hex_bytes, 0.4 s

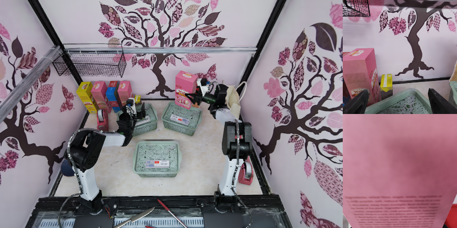R 106 604 668, -88 0 48, 48 0 88, 61. L -212 679 637, 10 -5 99, 100 1 -10, 84. Camera 891, 0 77 64, 100 0 0

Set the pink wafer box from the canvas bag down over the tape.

8048008008068047FAC6B7B978C7E48337FC812161
